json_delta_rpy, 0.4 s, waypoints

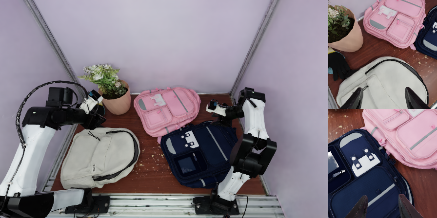R 356 -314 222, 25 58 -78, 96 -24 12, 41. L 301 236 321, 56 -36 -75, -60 -80 -6, 57. Camera -120 -71 876, 64 2 -77, 1 -100 -1

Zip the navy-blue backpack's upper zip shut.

{"right": {"position": {"x": -0.3, "y": -0.2, "z": -0.2}, "rotation": {"roll": -0.1, "pitch": 0.1, "yaw": 0.1}}, "left": {"position": {"x": -13.2, "y": 21.0, "z": 24.9}, "rotation": {"roll": -0.5, "pitch": -4.7, "yaw": -0.2}, "grip": 0.65}}
